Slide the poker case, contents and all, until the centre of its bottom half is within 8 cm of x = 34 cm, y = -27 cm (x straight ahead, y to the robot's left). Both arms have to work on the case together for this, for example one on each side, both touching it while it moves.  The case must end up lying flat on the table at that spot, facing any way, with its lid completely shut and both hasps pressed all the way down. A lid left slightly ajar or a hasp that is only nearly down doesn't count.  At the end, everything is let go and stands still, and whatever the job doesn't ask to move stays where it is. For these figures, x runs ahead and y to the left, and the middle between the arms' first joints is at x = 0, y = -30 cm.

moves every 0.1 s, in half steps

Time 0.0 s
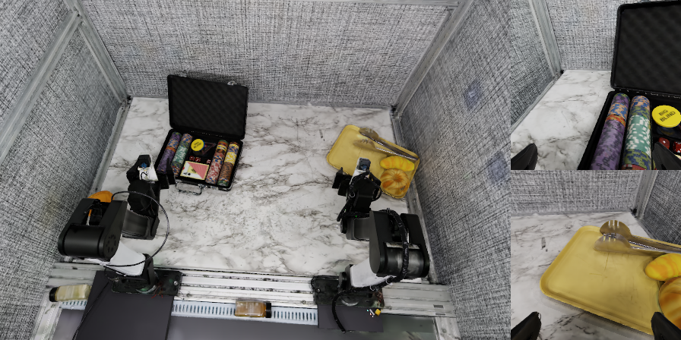C561 R587726371524533591597495476092 L417716377485513598599506514091

R488500501498498502500 L500500504498502498500
R476500501 L498500506496506496500
R444498503494494508500 L497498516489514491500
R416490507493494514500 L498490526487522485500
R394484510491494519500 L502488536481532479500
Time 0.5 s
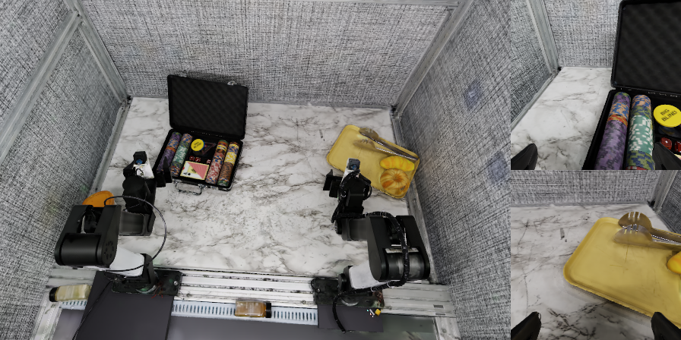C561 R576727371516538591599497483092 L414715379489518598599503510091

R387480513491498523500 L510500537473542476500
R384488509487500523500 L514514535466546474500
R386496505483502525500 L520520533462550472500
R388496505481502525500 L524522529462552470500
R386498507481502525500 L524526527460552470500
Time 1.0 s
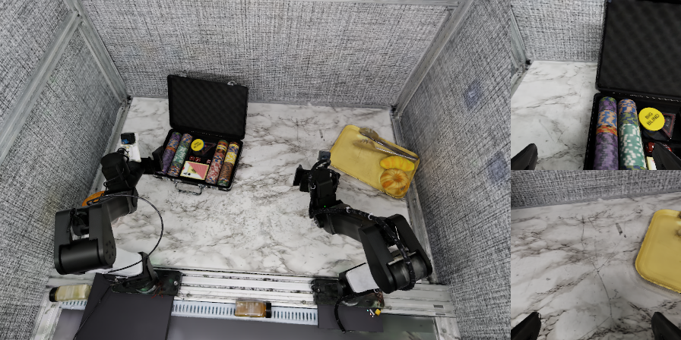C561 R548723374502545589599511493092 L412713388514532594599489489091

R384506505479500523500 L523532521460552470500
R382514503477500523500 L525530517462552470500
R382514503477500523500 L523530515464552470500
R380512505479500523500 L521530517464552470500
R380512505481500521500 L519532517464550470500
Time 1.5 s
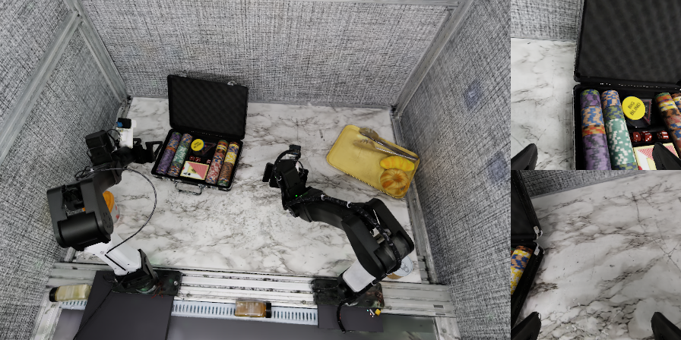C561 R521724375488555583597525498092 L411716397543546578590469468091

R378514505483498521500 L517536515466550470500
R376516505483498521500 L516538507468546470500
R374518505483496521500 L516538501468544470500
R378518505483494521500 L518534495470540472500
R382518503483494521500 L516526495474536473500
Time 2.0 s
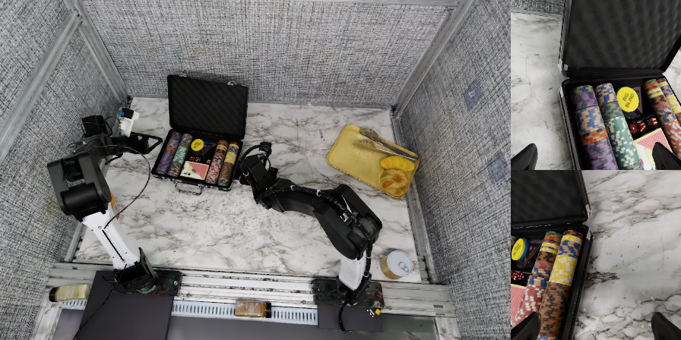C561 R498727377478560577594535500092 L410722404564551558577453456091

R402516500483496517500 L517520487479530475500
R416514499485496515500 L515516485481524477500
R442512497489498511500 L513508481485518481500
R460512498492498508500 L511504483487514483500
R478510497494500504500 L509498483491508484500
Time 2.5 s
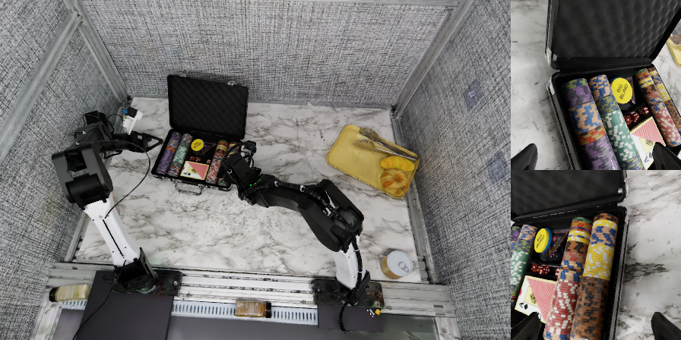C561 R483729378470562572590544500092 L411726405574551543567444451091

R484506497 L507498486493506486500
R486502499 L505498488495504488500
R486500499 L506496492497502488500
R488500499 L504496494499502488500
R488502499 L502498496499500490500
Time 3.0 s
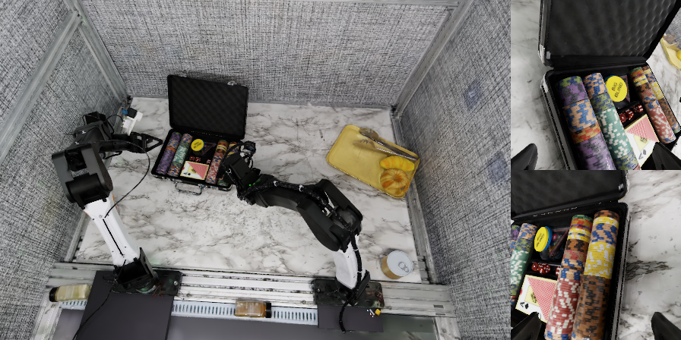C561 R482729377469563571589545499092 L412725404577549542564441451091

R490502499 L502498496500500494500
R494502500
hold
hold
hold
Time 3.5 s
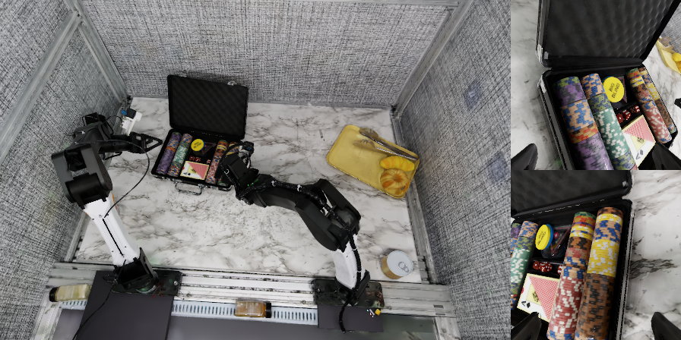C561 R481729377469563571589545499092 L412725403578547542563439451091

hold
R500504504 L504508502
R498510508 L506512506
R493524518 L513528513
R490534527 L519544521
R484538535 L527560524
R480536539 L538566526496502500500
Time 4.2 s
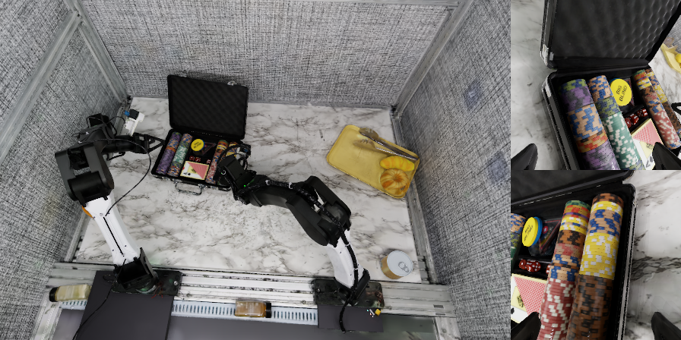C561 R479737379470566569590543498092 L413730406578547542563439451091

R468518536504500504500 L545550517
R460504532504500506500 L549532509
R449478521507496512500 L550514497496500498500
R444464507507492518500 L550500491496504494500
R448462501507490520500 L553484487493506486500
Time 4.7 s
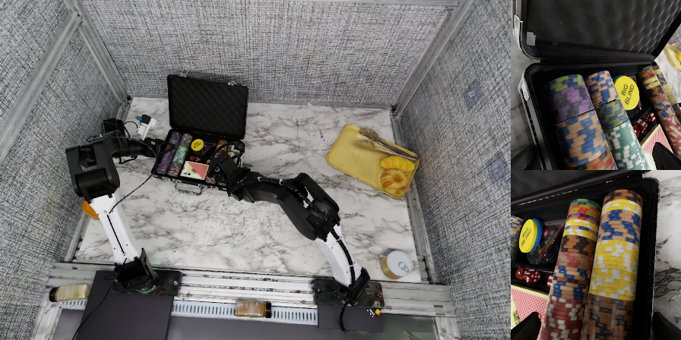C561 R474740383470565570590543498092 L420737406579546540561436453091

R442458497509488521500 L571476474489512481500
R452458495509488521500 L588474463485516477500
R459460490509488521500 L605470452482518473500
R475460483509486521500 L629468436480522469500
R491462477509486521500 L650466423478526465500
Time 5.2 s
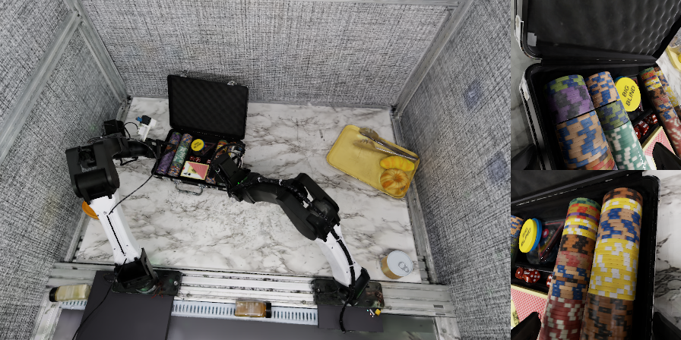C561 R475741383470565570590544498092 L421737406578546542562438452091

R514458467509488520500 L669466410476528463500
R530450464509488520500 L679466403476530463500
R538450466509488518500 L684464399476532465500
R538448470511486517500 L682462397476532465500
R537448474513486517500 L676462398478532467500
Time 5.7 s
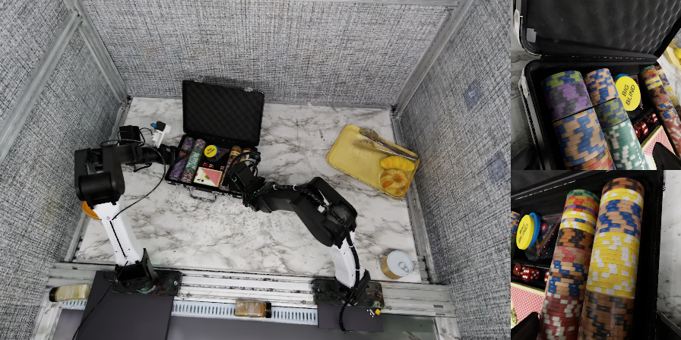C561 R487741376470566569590544496093 L434738399579547540562437452091

R537446476513486517500 L672462396480534467500
R537448476513486517500 L668462398482534467500
R539448476515486517500 L664460398484534469500
R541450476515488515500 L662460398486534471500
R543450477515488515500 L658460399486536473500
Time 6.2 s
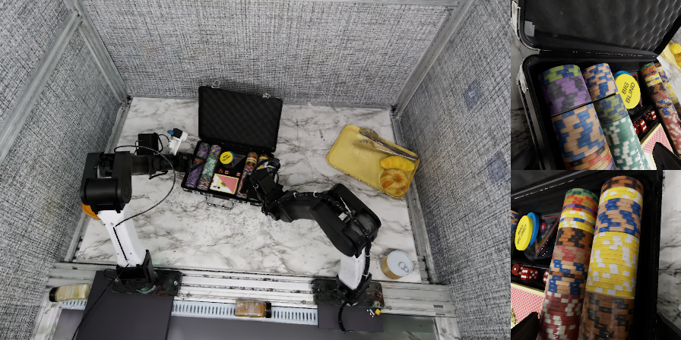C561 R503742368471567568590544495093 L451738391579548538561436453091

R543452477515488515500 L654458401491536475500
R543452477517486515500 L653456401492536474500
R535452482517488515500 L645456403492536474500
R527452484517488513500 L633454410494534474500
R512450491517486513500 L618452421497534476500
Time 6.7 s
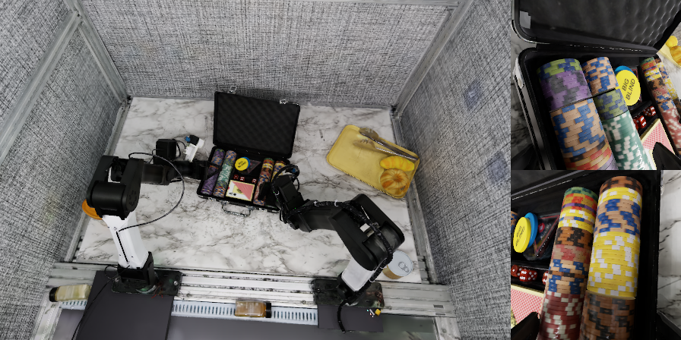C561 R517742362471568568590544494093 L465739384580549535561436453091

R502450496517486515500 L606452426497534476500
R488450503517486515500 L583454447501526480500
R478448507519486515500 L562458464505520484500
R483454511517490511500 L531464490510508493500
R493460512516494507500 L507470516514496501500
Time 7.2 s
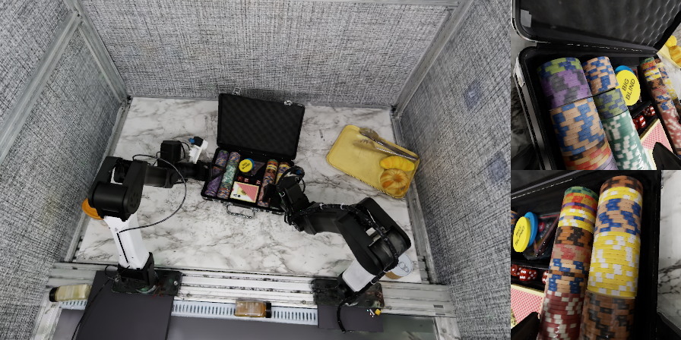C561 R520742360471568567590543494093 L468739382580549535561435454091

R516466507516496505500 L487472523514494503500
R540470504514498503500 L466472528514492503500
R540440502514498503500 L462442528516494503500
R534416502510498503500 L465410524514494503500
R519390521512500493493 L474396500517498513487
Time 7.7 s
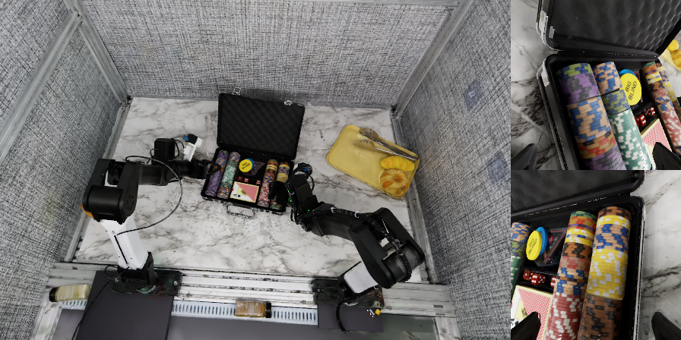C561 R524733361470564571589546497091 L463734384578550538563436455088

R514382541511504483493 L478400473517500525487
R514388569512512471488 L472438439514498537476
R523402581512518461492 L467476418509494550482
R529418586509522455488 L462506402505492556474
R531430586507524450491 L462514400503492560483
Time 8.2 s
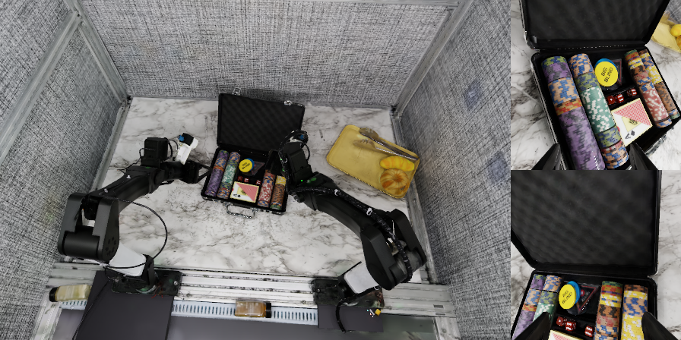C561 R522708379483558580594535495073 L460721370568560542572454449049

R533430586509526449487 L456510404507490560474
R535422588511526449491 L451508409510488562482
R533418586513526451489 L449508411509488560476
R533418582511526453493 L447510417507488560484
R534434566510522457492 L448512431505486554486
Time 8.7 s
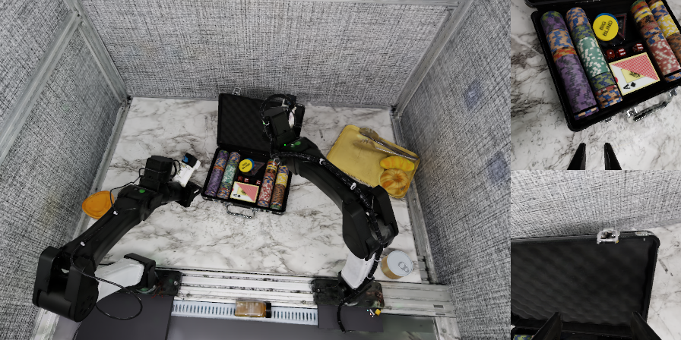C561 R522691399507550586598513484056 L456719351548575545582480446010

R533446552506520464495 L449514443505486548494
R532468530502516470500 L452514463504484538492
R527480520501512476500 L459512476504484530500
R527492508499508482500 L465508492505486520500
R522496503499506488500 L474504500505488514500
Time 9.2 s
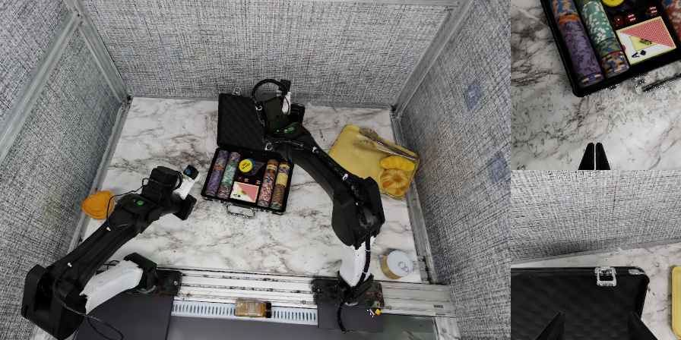C561 R524686406518547587598501479053 L453721343534582545585494447000

R518496501500504492500 L478500505507488510500
R516494501500504494500 L482498507506490506500
R514494501502504494500 L486496509508490506500
R514494501502504496500 L488496509508492504500
R512496501 L490496509508492504500
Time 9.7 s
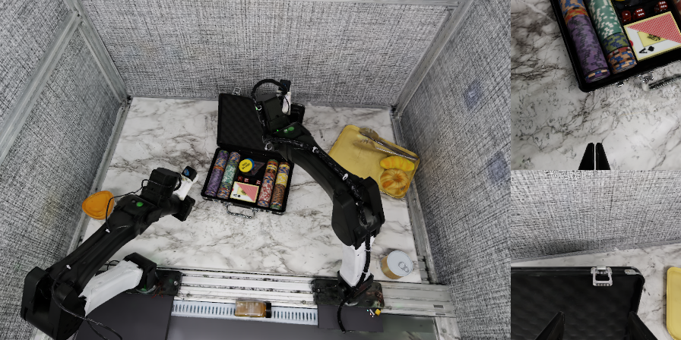C561 R524685405520547586598498479053 L451721342530583547586497450000

R510496501 L494496508506494502500
R508498502 L498496508
R506498502 L500496508
L502496504
hold
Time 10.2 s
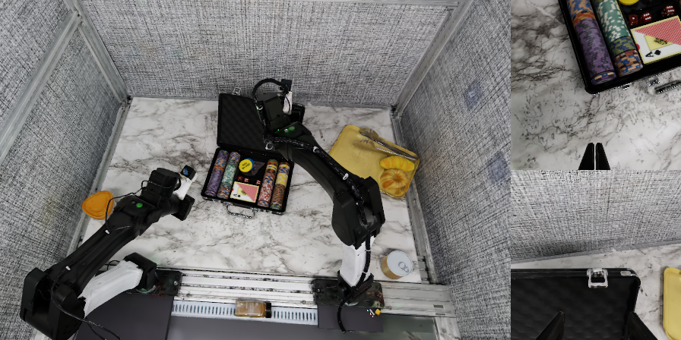C561 R526685406521546586597497477053 L450721344528582550588499452000

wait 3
R503504510
R505512522500496500500
R508522540500494500493
R507534554500492500493
R499538554498492500493
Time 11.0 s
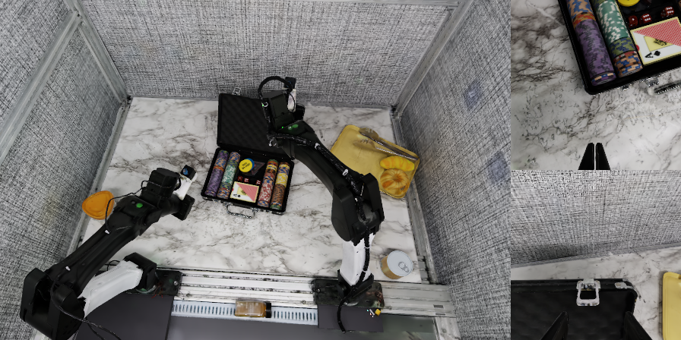C561 R529687410523545586597497476046 L450721344529582550588499452000

R493530548498490502500
R486512537502490504500
R486498527504492506500
R485494519504494506467
R485496515502494504467
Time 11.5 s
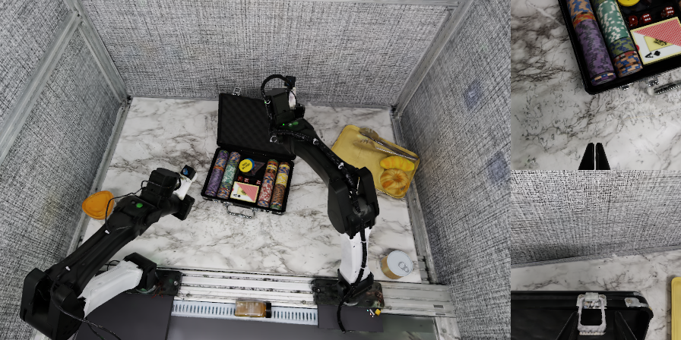C561 R529692416520546586598497479025 L450721344529582550588499452000

R489500511500496502482
R496500508500498500489
R496498508500498500489
R496498508500498500489
R494494498
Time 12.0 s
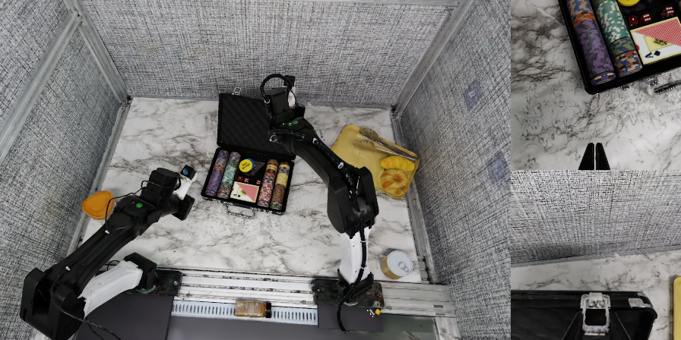C561 R529692416519547586598497480022 L450721344529582550588499452000

R491490488
R486478463
R480468435
R478458399
R472452367
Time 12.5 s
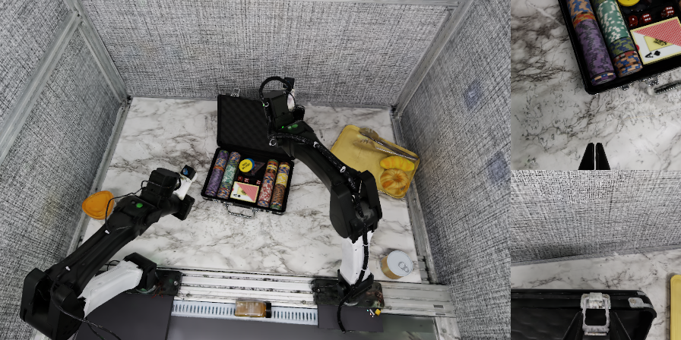C561 R528690412519546587598497480022 L450721344529582550588499452000

R467462348
R467476342
R467496342
R467510344
R469530348
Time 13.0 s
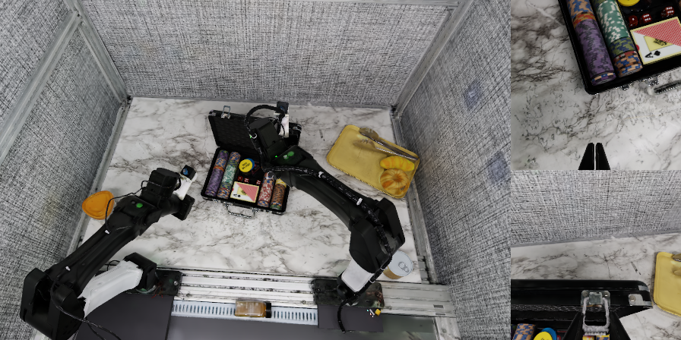C561 R521685383519545587598497480022 L450721344529582550588499452000

R469544352
R472562357
R474576363
R477592375
R479604383
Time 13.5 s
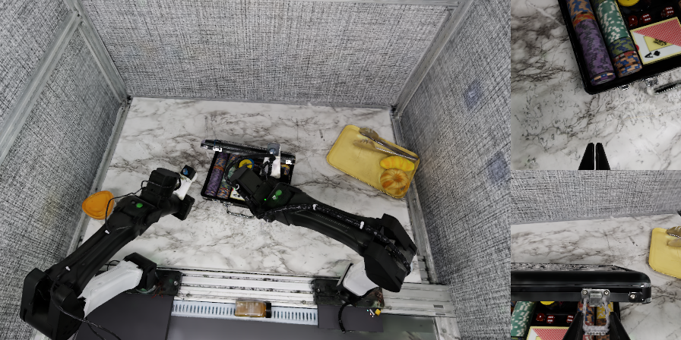C561 R516695358520544588598497480022 L450721344529582550588499452000

R482614397
R487622407
R490624424
R494626436494500502490
R497616454494500502490
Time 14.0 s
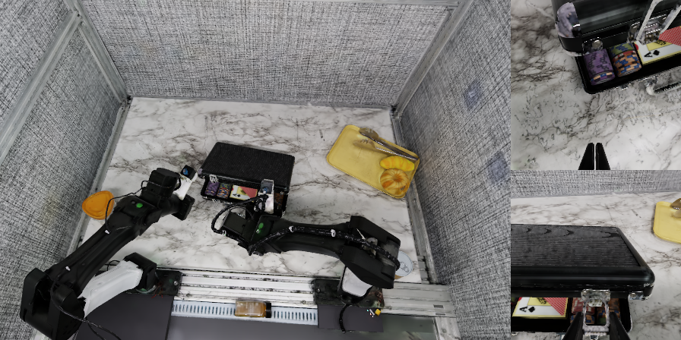C561 R512716342519544588598497480022 L450721344528582550588499452000

R500604466
R503580478
R505562486
R508548492
R510540493506502500490
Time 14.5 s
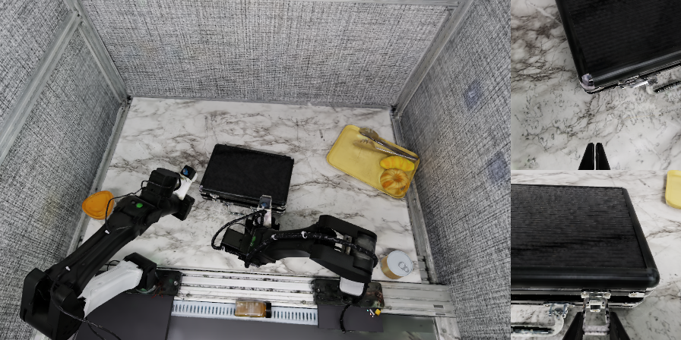C561 R511733338519549585598497481022 L450721344528582550588499452000

R510526495508502500490
R510516497508502500490
R512504497510502497518
R512496497510502497518
R514494497508502498513
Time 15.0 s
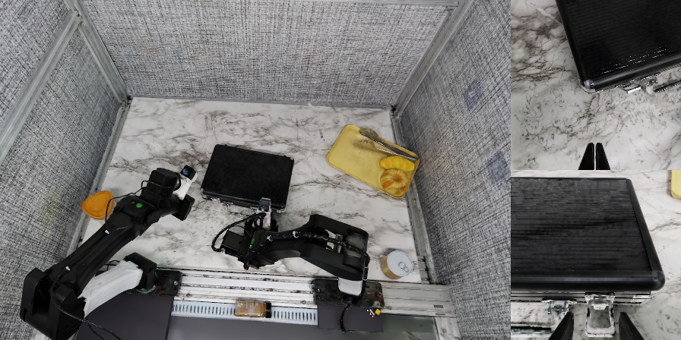C561 R510736338518548586598499480038 L450721344528582550588499452000

R520496495506502494500
R522498493504502492500
R522498493504500492500
R521488489496498492500 L506500502
R517476485486496495500 L510502503500498500500
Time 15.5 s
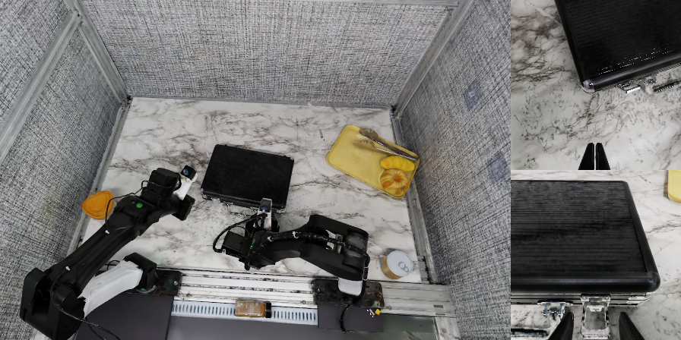C561 R511736338519546587598499480038 L450721343529582550588499452000

R507456482474492500500 L527502508502492500500
R501446478462488506500 L537502516504486498500
R497454480452484507480 L552500525508478498500
R499470486448482505480 L556494535512472495500
R503488486446480501478 L556488541514470493500
